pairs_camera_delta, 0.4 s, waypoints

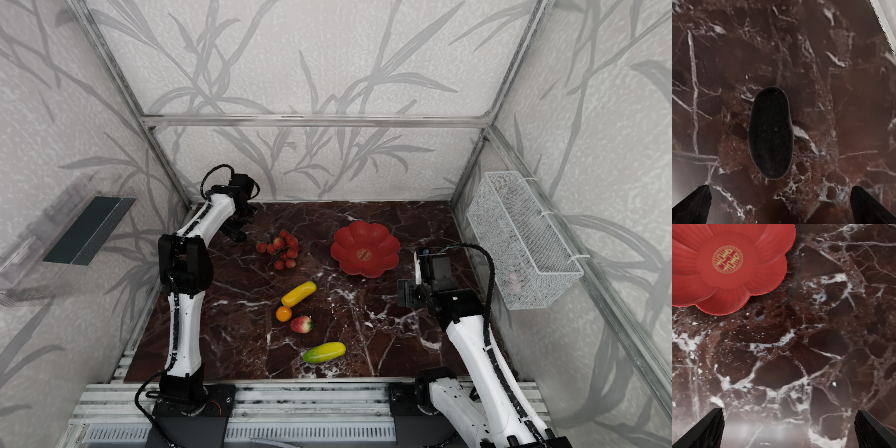R 223 182 779, 0 11 99, 100 0 0, 85. L -355 5 1018, -31 33 89, 46 -77 45, 89. Camera 888, 1 -65 -76

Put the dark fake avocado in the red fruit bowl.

R: position x=+0 y=+1 z=-1 rotation rx=-0.3 ry=+0.0 rz=+0.3 grip=-1 | L: position x=-3 y=+13 z=-2 rotation rx=-3.2 ry=-0.7 rz=-0.4 grip=-1
